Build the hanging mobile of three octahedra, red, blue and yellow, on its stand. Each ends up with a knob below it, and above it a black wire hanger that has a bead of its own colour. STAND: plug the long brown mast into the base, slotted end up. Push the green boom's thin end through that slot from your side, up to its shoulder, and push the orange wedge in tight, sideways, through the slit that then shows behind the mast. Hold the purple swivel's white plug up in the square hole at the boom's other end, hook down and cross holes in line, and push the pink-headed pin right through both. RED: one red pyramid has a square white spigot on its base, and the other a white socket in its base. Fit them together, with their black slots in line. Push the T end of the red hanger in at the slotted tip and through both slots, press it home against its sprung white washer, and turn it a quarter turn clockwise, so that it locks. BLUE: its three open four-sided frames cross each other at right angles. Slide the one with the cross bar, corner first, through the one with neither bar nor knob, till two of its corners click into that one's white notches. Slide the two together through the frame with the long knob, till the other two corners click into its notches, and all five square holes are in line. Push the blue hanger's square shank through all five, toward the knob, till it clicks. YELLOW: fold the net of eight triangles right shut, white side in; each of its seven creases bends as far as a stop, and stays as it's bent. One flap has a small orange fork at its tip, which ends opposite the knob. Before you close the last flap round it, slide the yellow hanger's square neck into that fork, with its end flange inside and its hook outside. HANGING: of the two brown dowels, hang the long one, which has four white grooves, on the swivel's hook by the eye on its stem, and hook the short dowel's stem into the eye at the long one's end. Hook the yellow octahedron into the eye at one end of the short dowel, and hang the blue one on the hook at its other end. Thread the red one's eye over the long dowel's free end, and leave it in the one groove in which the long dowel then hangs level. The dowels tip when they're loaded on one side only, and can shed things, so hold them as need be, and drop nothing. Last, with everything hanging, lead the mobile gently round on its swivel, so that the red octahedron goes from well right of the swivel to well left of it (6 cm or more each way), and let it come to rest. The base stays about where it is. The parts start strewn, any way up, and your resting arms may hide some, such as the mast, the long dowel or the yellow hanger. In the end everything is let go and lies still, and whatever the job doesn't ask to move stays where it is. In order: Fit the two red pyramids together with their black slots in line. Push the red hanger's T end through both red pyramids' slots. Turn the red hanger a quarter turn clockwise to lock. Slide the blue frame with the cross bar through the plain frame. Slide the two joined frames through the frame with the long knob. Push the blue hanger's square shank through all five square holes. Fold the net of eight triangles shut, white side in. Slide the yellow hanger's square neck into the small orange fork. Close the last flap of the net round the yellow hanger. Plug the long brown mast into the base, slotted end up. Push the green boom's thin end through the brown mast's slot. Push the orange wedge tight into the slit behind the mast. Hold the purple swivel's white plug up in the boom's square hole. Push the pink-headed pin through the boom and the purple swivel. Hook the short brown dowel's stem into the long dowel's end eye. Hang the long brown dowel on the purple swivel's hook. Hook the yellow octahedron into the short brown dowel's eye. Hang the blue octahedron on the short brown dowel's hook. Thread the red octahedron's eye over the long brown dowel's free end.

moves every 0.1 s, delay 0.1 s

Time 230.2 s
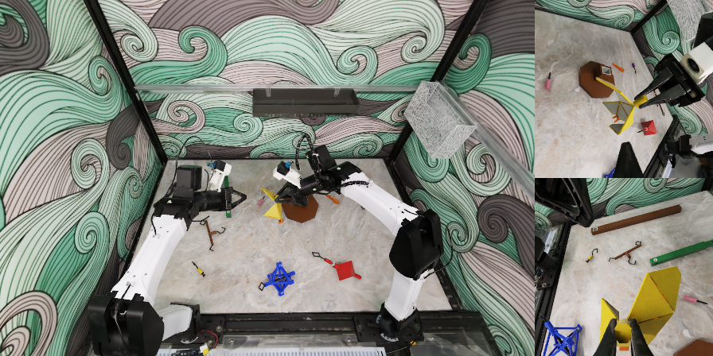C549 R506660369417555497508517598013 L483650365578547542562433459000

R497512487520488487490 L507505500474492501500
R497510488520488487490 L507506500474492501500
R497509487521489487490 L509508500474492501500
R498507488521489487490 L509509500474492500500
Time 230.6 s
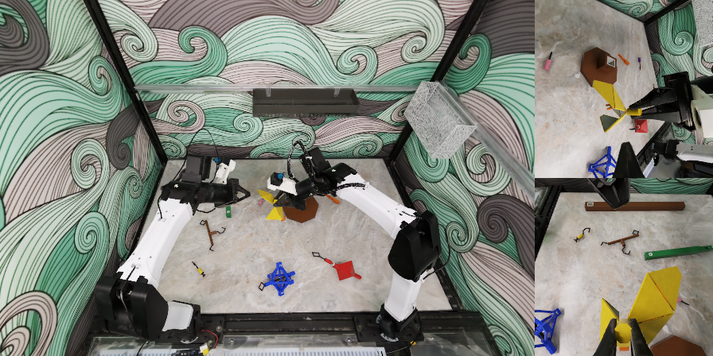C549 R505664367424565502498495600013 L486650367574557536566428479000

R498506488522489488490 L510510500474492500500
R500504487522489488490 L510510500474492501500
R500502487522489488490 L512512500475492501500
R501502487523489489490 L512513499475492501500
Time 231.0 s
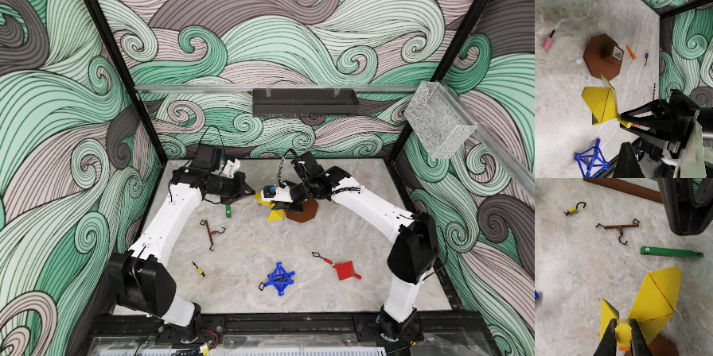C549 R503667366433573509485475596012 L490652370571565528568426499000

R500502488523490489490 L513516498474492501500
R500503489523490489490 L514517499474491501500
R499501490523490490490 L515519498475492501500
R499500492521491491490 L514520496477492501500
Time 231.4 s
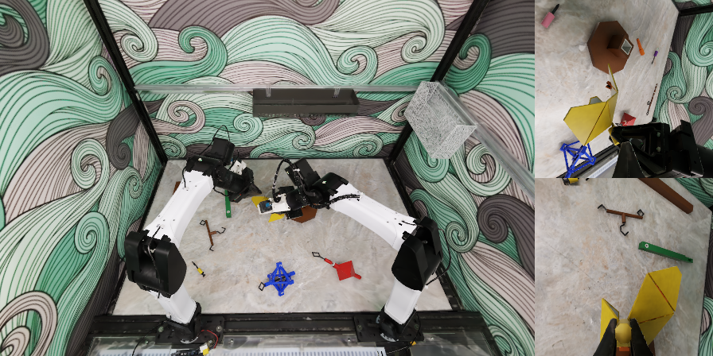C549 R502669364440578519471457586013 L495656373568571518569430518000

R500499493518493493490 L512517495480493501500
R500497494514495495490 L510514494484494500500
R501497494510496497490 L508511494487496500500
R501496494507497498490 L506510494490497500500
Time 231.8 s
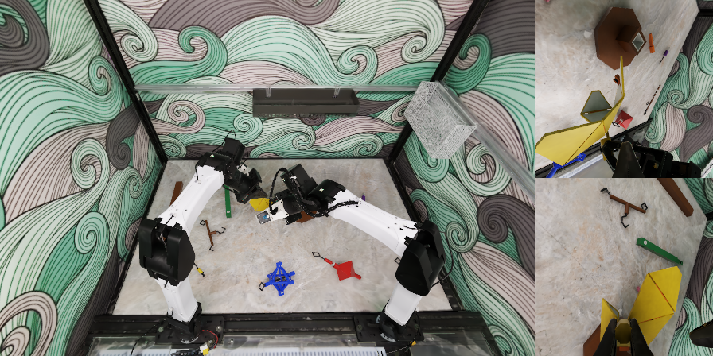C549 R502670363445579527461447575013 L499661374566574510568434532000

R500496493506497499490 L506509494491497500500
R500496491505497499490 L506508494492498499500
R499496490504497500490 L506508495492498499500
R500496490504498500490 L506510496493498499500
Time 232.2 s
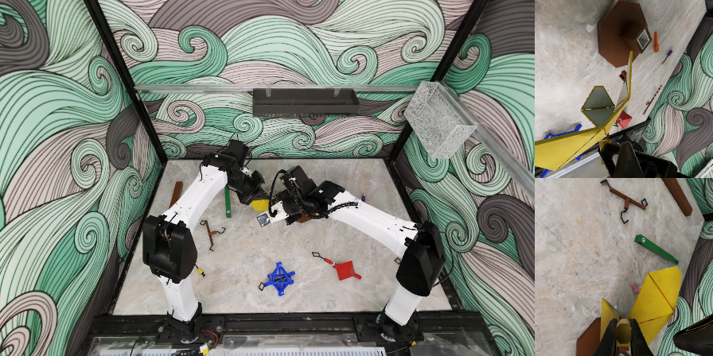C549 R502670364447579530458444571013 L501664373566575508568437537000

R500496491503498500490 L505508497494498499500
R500496491 L504505496495499499500
R499495491 L502504496495499499500
R499495491 L501504496495499499500
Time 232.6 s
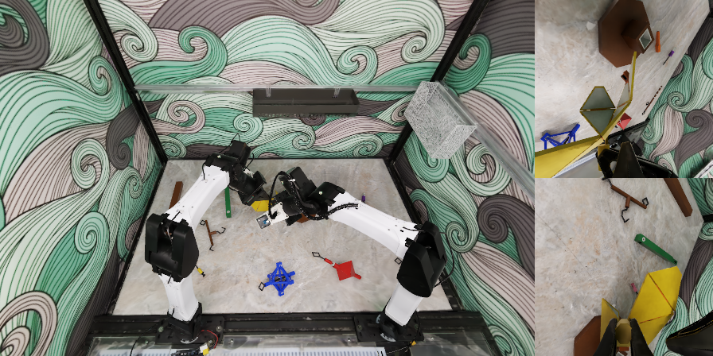C549 R502670364447579532456443569013 L502665373566575507568437539000

R499496492 L501503496496499499500
R500497495 L501502495496499499500
R500500498 L501502495496500499500
L501502495497500499500
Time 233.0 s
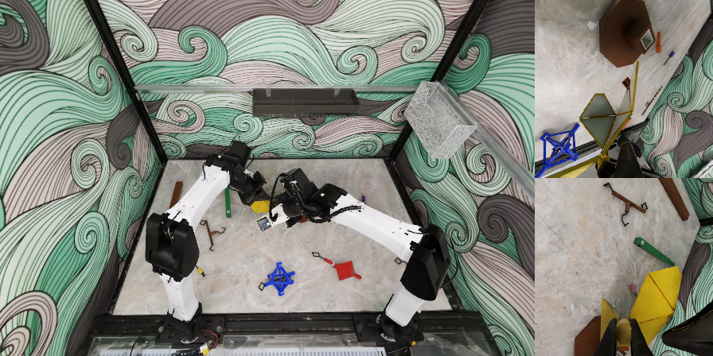C549 R502669362446578532456442568013 L502665373566575506567438540000

L501502495
L501502496
L501502496
L500502496
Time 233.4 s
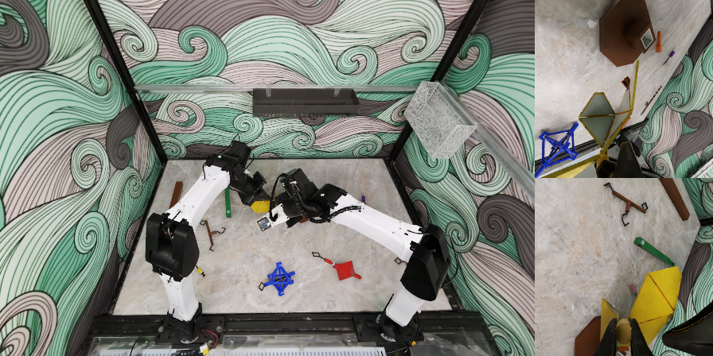C549 R502669362446578532456442568013 L502665373566575506567438541000

L500502497
L500501498
hold
hold
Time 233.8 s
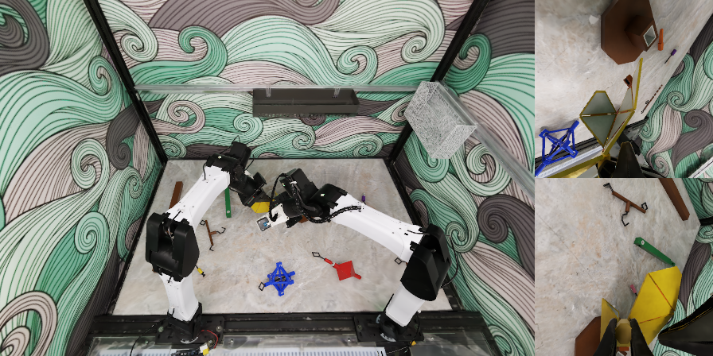C549 R502669362446578532456442568013 L502666372566575504567438542000

hold
L495508502
R500500500 L491515503
L491523504
L492525506
R499496502 L496523506504499501500
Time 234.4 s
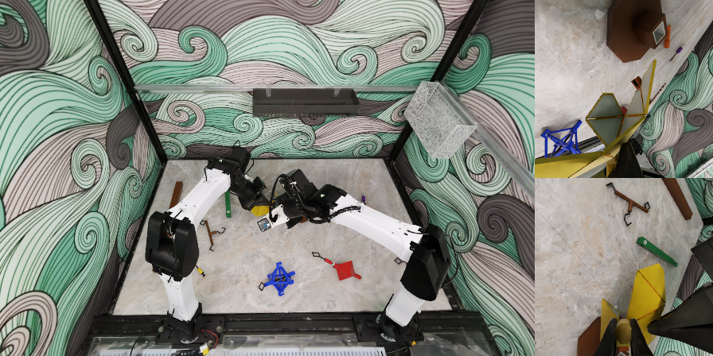C549 R502670361447579531456443569013 L502671371567574501567439543000

R499496502 L499519505504499501500
R497494504 L500513505505499502500
R494491505503499503490 L499510505504498503500
R493490506504499504490 L493499506503498503500
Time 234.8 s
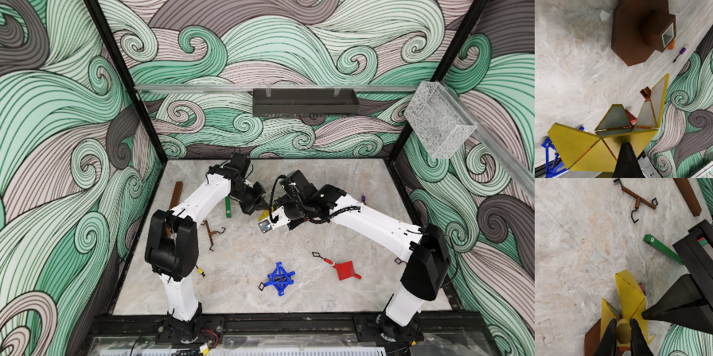C549 R504671360450581529454446571013 L502676371569573501565438543000

R492489505504499504490 L488490508503498503500
R492490505504499504490 L478489496498499505500
R493491505503499504490 L470490482493501506500
R497495502 L478503473491502506500
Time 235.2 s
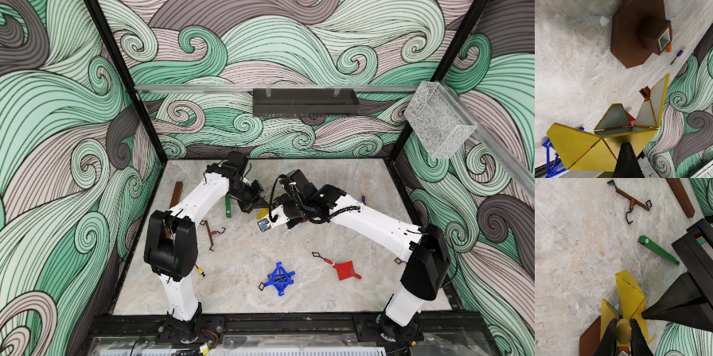C549 R502670361447579531456443569013 L500675372568573502565438544000

R500497501 L488513469490503506500
L501518479493503505500
L511521489496503504500
L517519498498502503500
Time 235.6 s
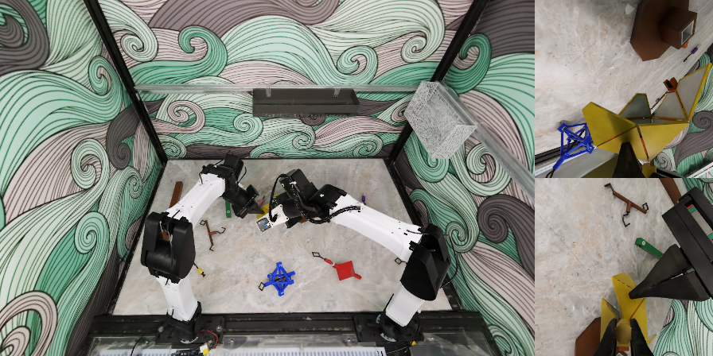C549 R502669362446578532456442568013 L497677366566575496568444548000

L519517507
R504505497497501498490 L514512513
R504509493496500497490 L511505517503498501500
R504510492495500497490 L503498516506498500500
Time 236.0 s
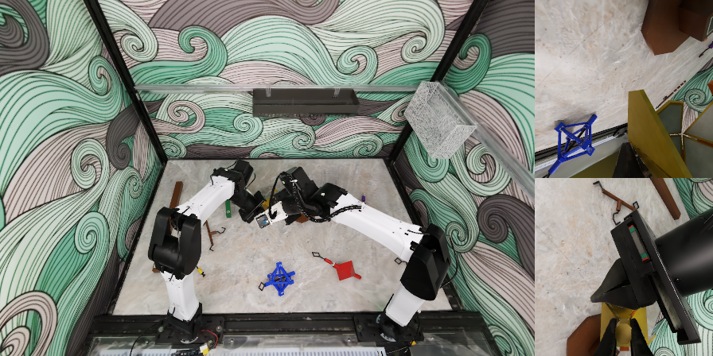C549 R501667364445576535458438566013 L502683363564576488570449550000

R503510491495499497490 L497494515507498500500
R503509491495499498490 L494494512508499500500
R503509491495499498490 L492493509507499500500
R503509491495499498490 L490493507507499500500
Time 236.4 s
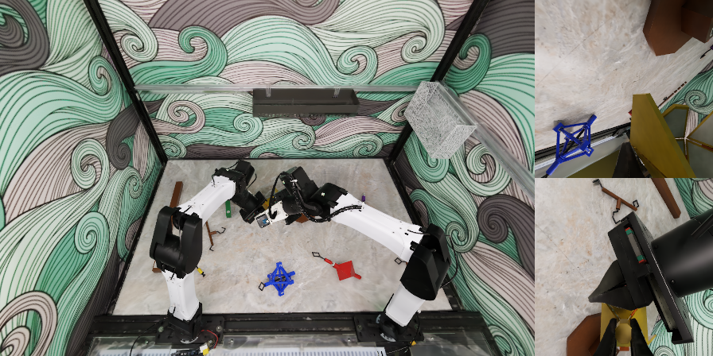C549 R501667364445576535458438566013 L502683363564576488570450550000

R502508492496499498490 L488492506508499500500
R502507495497500498490 L487490506508499500500
R502505498 L488488505509499499500
R502504500 L490488506508500499500
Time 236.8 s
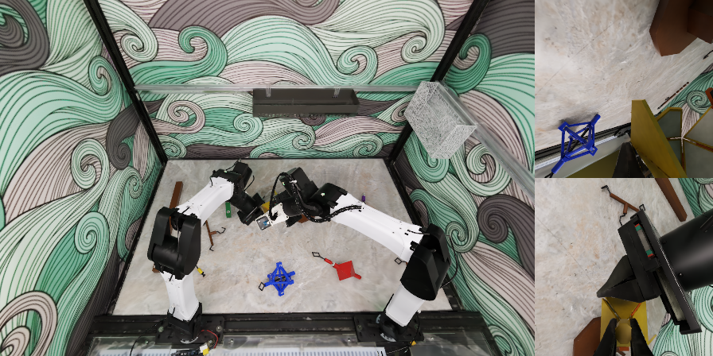C549 R502668362445578531456442568013 L500684362563576488570450551000

R502503503 L492490505507500500500
R502502505 L494491506506500500500
R502501506 L495492505506499500500
R502501505 L495492505506499500500
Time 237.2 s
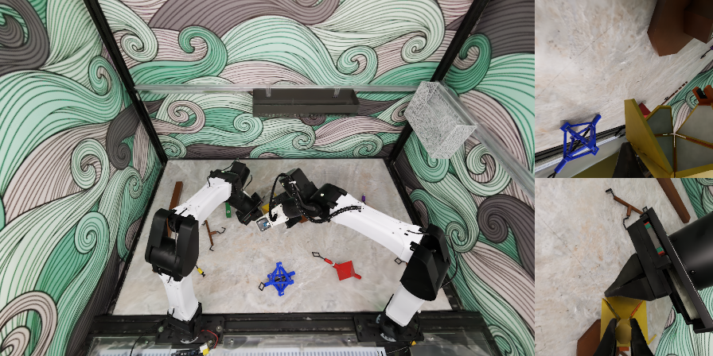C549 R501668361445578530456443569013 L499683362564576489570449550000

R502501505 L495492505506499500500
R502501505 L495492505505499500500
R501501504 L496496504503500501500
R500501503 L498500502
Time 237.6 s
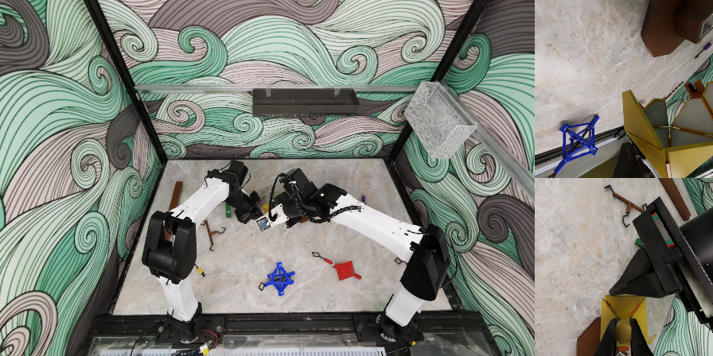C549 R502669361446578531456443569013 L498681363565576493569446548000

R500501502
hold
hold
hold
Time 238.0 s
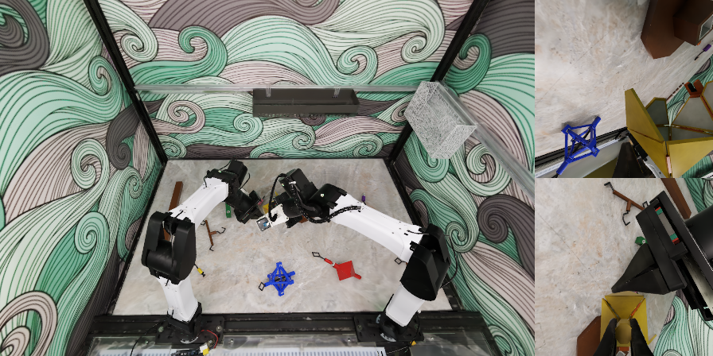C549 R502669362447579532456442569013 L497681364564577494570446547000

hold
hold
hold
hold
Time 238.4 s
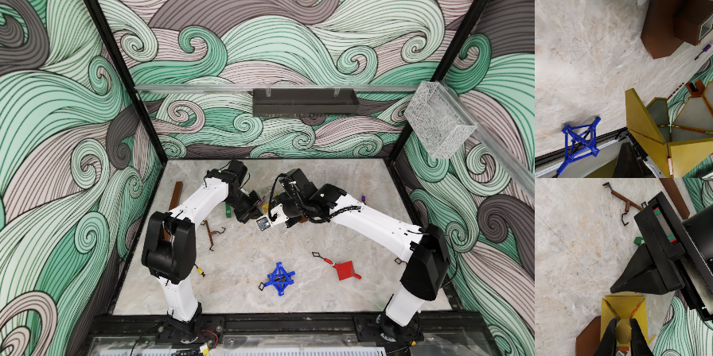C549 R502669362447578532456442569013 L497681364564577494570446547000

hold
hold
hold
L496497500
R501501499 L491492500
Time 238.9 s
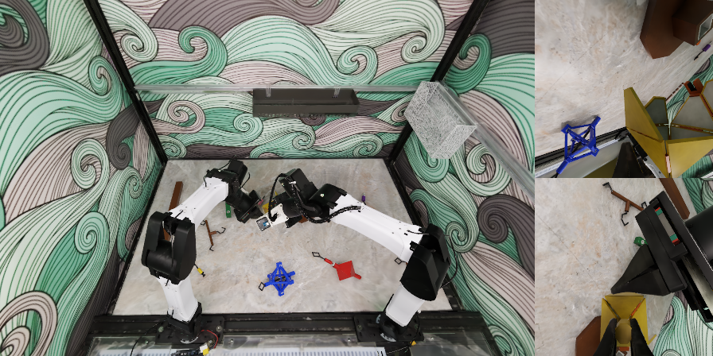C549 R502669362447578532456442569013 L497681364564577494570446547000

L490491500
L490492500
L494495498
L497497498
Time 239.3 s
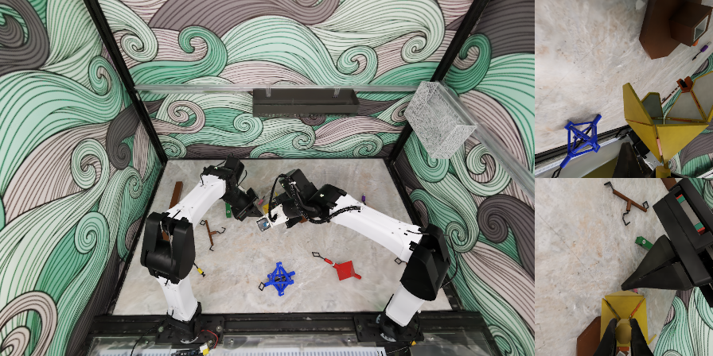C549 R502669362447579532456442569013 L495678364563577494570446547000

L497498499501500500500
L496498501502501500500
R503499499502499497490 L491495504506504502500
R507500500505498494490 L486493508511507504500
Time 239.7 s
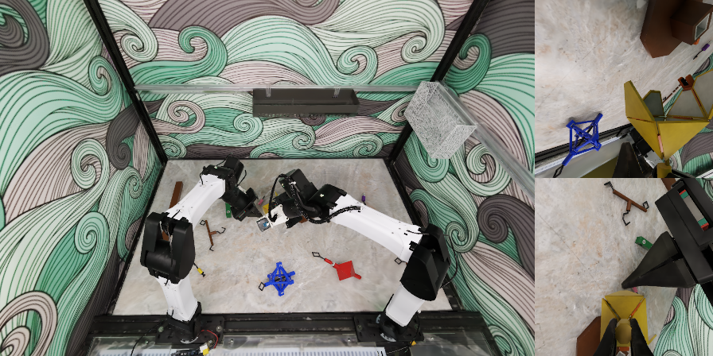C549 R502669362447579532456442569013 L495678364563577493571446546000

R513502501508498490490 L482489511516511506500
R517503500510498486490 L479489512518513508500
R520504499511497484490 L478489512520515509500
R522502498512497484490 L477489512520515509500
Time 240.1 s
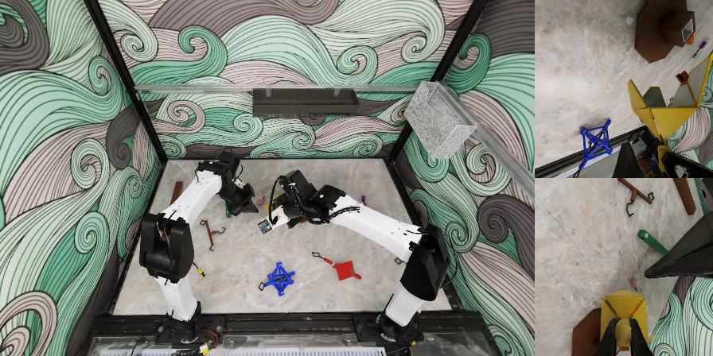C549 R504671363452580536450442564012 L490675368559581499577444531000

R523500499513497484490 L477489512521516509500
R524498499513497484490 L477488513521516509500
R523497500513497483490 L480484514522516509500
R523498500513498483490 L484480514523517509500
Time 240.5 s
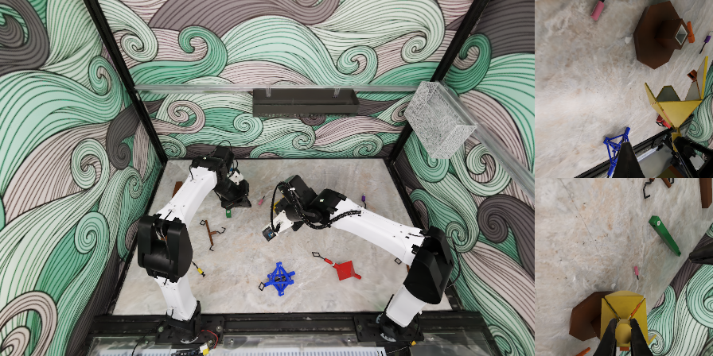C549 R509673363462582543439443555013 L484673372553585506584447509000

R523499500513498483490 L500473513523516508500
R523499500513498484490 L514467512522516506500
R520497501511498487490 L517470509518513505500
R518494502511499488490 L524469507517512504500
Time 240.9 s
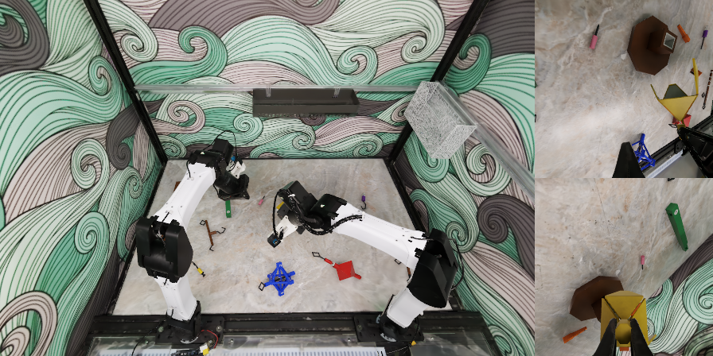C549 R514675362472582550429448547013 L484666377549586515587453486000

R516493503511499489490 L524472507515511504500
R514493503511499490490 L524474509514509504500
R512493503511499489490 L527474511514510504500
R510491505511499489490 L528477512514509504500
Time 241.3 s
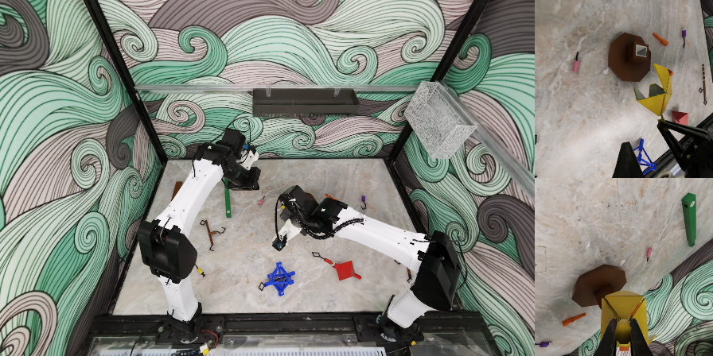C549 R518676363479581555423452542013 L493655378549584523585459468000

R508490505510499489490 L526480512513509504500
R504489506510500488490 L527478512514509504500
R500488507510501487490 L528475513515509504500
R498487508509501487490 L526477513514509504500
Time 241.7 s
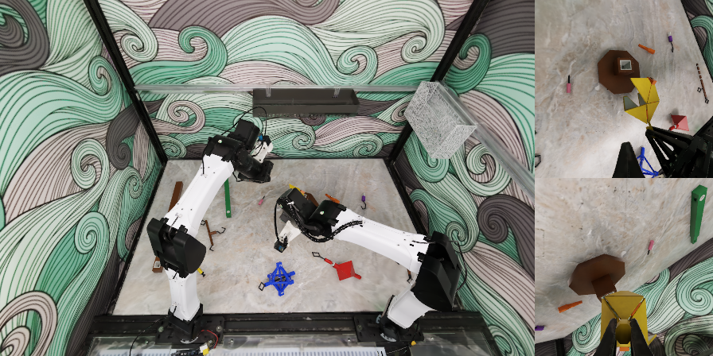C549 R519674363485578561418456536013 L502647381550582529582466454000

R496487510510502485490 L523487513511507504500
R496487511510503482490 L519498515509506504500
R495486511511503480490 L513509514506503503500
R495485511511503479490 L510513513504502502500
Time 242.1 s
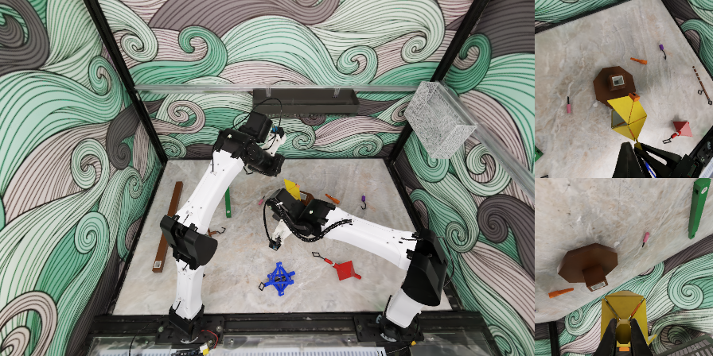C549 R514671366492573567413461532013 L510642384550580533579474444000

R498484511511504478490 L506508511504500501500
R499484511512504477490 L506503511504500500500
R500484510512504477490 L506502510504500499500
R502486508511503477490 L506502509504500499500
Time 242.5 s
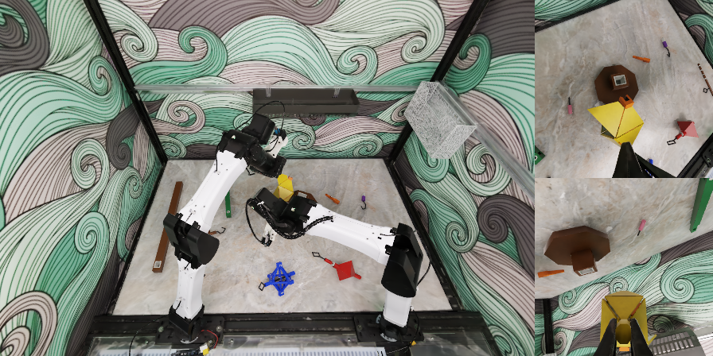C549 R508668370503567574409471529013 L510645385549581533579475444000

R505487507509503480490 L506501509504500499500
R506488506508503482490 L506500508504500499500
R507488505507503484490 L505499507503500499500
R505489504507503484490 L504500505
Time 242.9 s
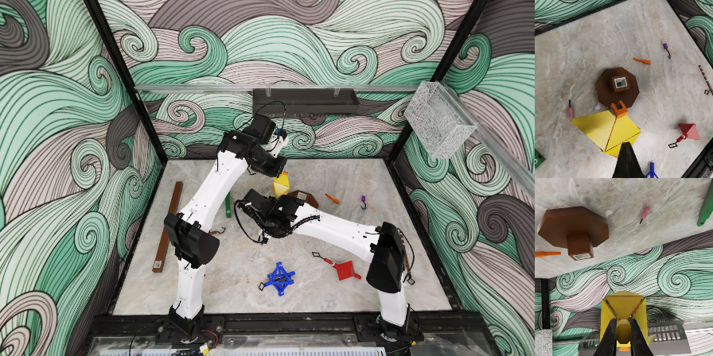C549 R506666372511561579406481528013 L511645386549580535579476443000

R504490503507502485490 L502501503
R504490503506502485490 L501502502
R504491503506502485490
R506491502505502487490
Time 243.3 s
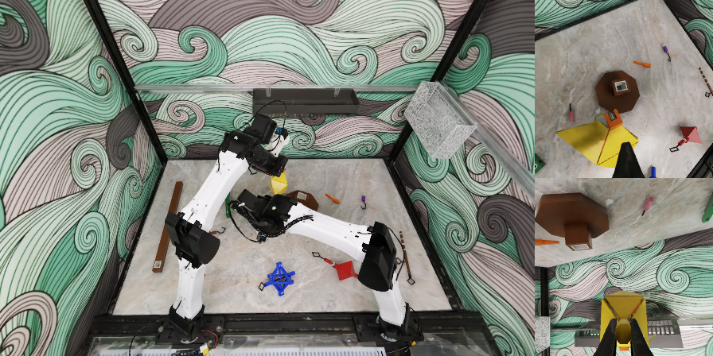C549 R505664373516556581405486528013 L512645388550579536579476443000

R508493500504502489490
R509495499503502490490
R508494500503501491490
R507495500503501492490
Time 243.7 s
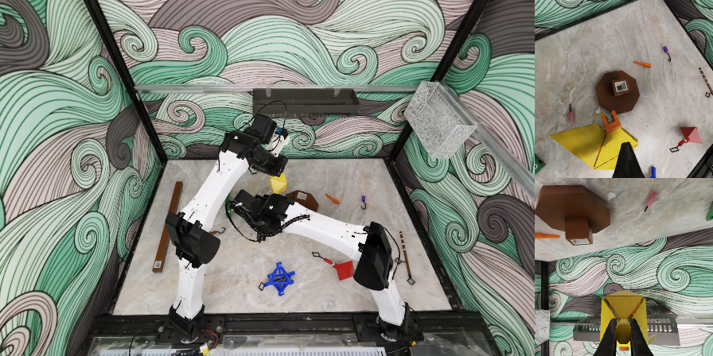C549 R505663374518555582405490528012 L512645388550579536579476443000

R506495500503501492490
R505496500503501494490
R504497500502501495490
R503499500501501497490
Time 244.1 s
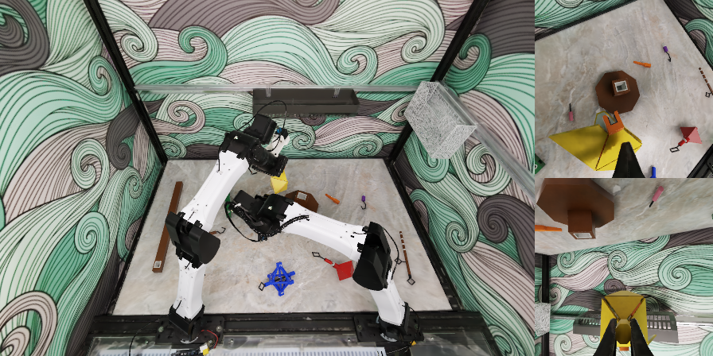C549 R506662374521552583404494529013 L512645388550579536579476443000

hold
hold
hold
hold
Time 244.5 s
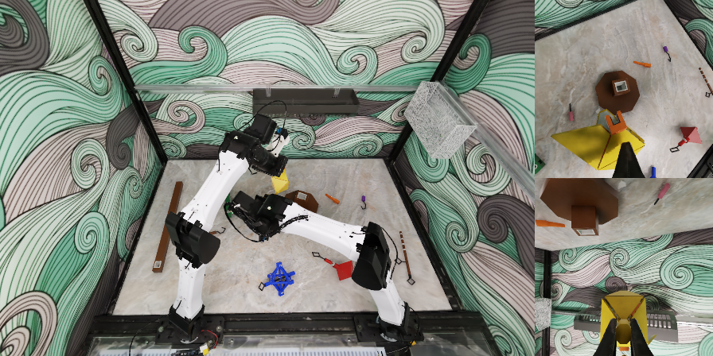C549 R506662374523551583404496529012 L512645388550579536579476443000

hold
L500507504
L500515510499500499500
L500523511
L501525512
R499497500 L500523508
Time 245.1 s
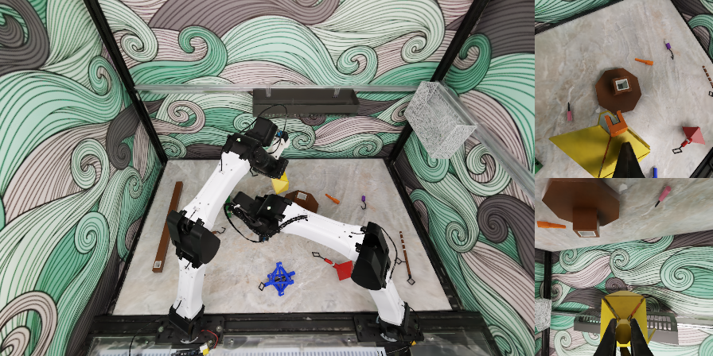C549 R506663373524552582404497529012 L512651389549581534579476444000

R500492501 L499515503503501498500
R501490502504500501490 L496507498502500498500
R501488503505501501490 L494505495
R502488503505501501490 L495502495
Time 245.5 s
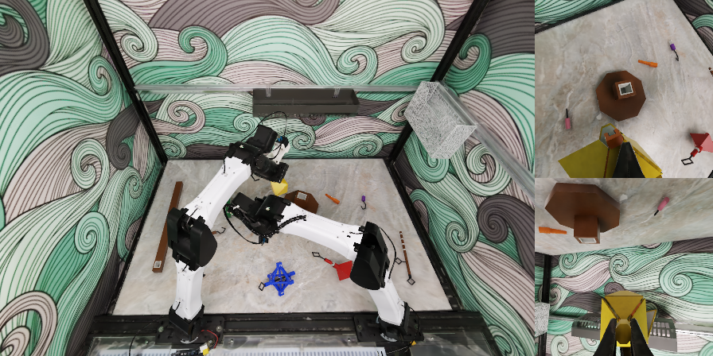C549 R506665373523554581404498529013 L513656391550578536578476443000

R502489502504501500490 L495500495
R502489502504501501490 L495492497497500501500
R502490501503500501490 L496484499496500501500
R500495494498497506490 L489487495493502497500
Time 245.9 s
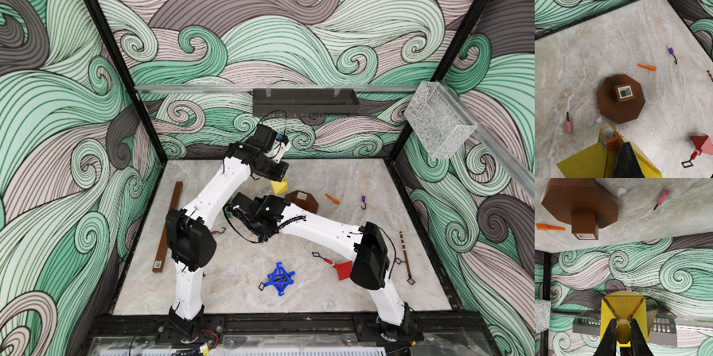C549 R506663374524551583404496529013 L514653392551577538578476442000

R498504486491493510490 L482495490490504493500
R495514478485490514490 L474506483487506489500
R491518475482487517490 L468510478486507486500
R489517474481487520490 L468509476486508484500
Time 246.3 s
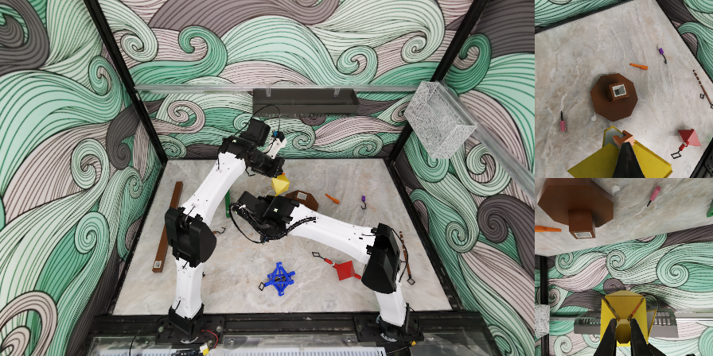C549 R506661371516554583404489525012 L510653391558576530574466442000

R488515475481487522490 L473505475488509481500
R485516476481486523490 L480503473489511479500
R483521475480485523490 L484503471490512478500
R481524474479484523490 L486501472491512477500
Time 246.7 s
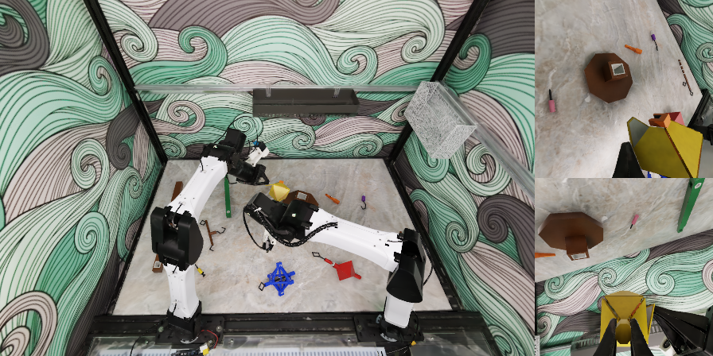C549 R506661363497564577405474517013 L500661387569571515566447447000

R479525473478484523490 L488498473493511476500
R479524477480486518490 L494490478497509480500
R479524477481486516490 L496487479498508481500
R479523477482487515490 L498485481499508482500
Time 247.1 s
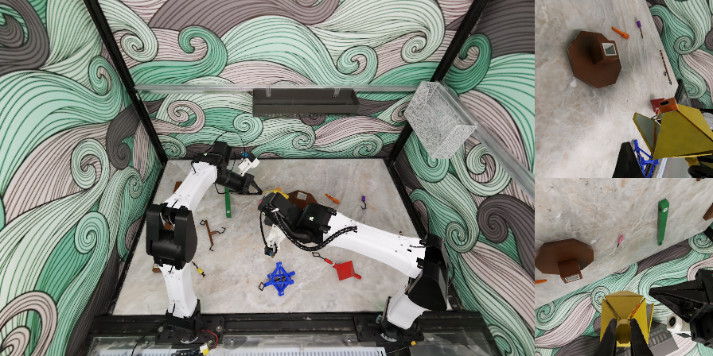C549 R505662359478569569409460512013 L495667381580560503553431450000

R483524476482487514490 L496489480498507483500
R483521478483488513490 L494491482497505485500
R484518482485490511490 L496491485497504488500
R485517484486491509490 L499491485497503489500
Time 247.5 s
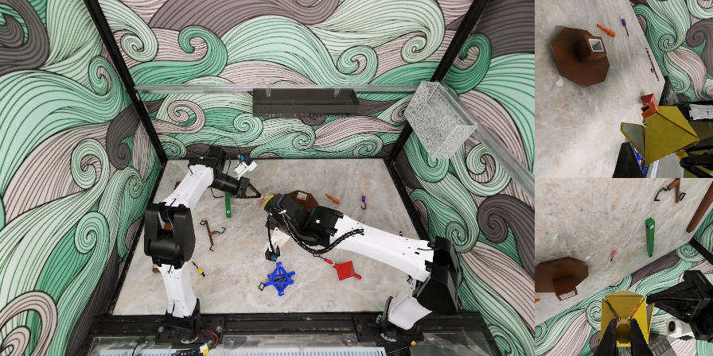C549 R504664355468571562413452509013 L493668378586551498543426449000

R486518483486492509490 L500492485497503490500
R488519483486492509490 L499495485495503490500
R488518482486492509490 L498494486496503490500
R488517482486491509490 L497495487495502489500
